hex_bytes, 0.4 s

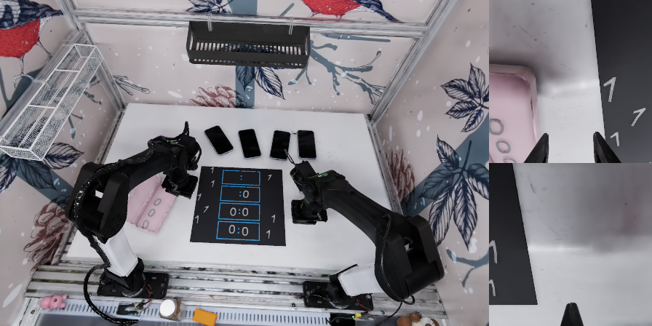R 209 806 310, 0 100 -1, 100 0 -3, 0. L -193 820 408, -2 100 -4, 97 1 -23, 38. Camera 872, 2 83 55, 100 -2 0

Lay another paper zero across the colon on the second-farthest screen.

800800800800800800FFF6964B087480C80482194D
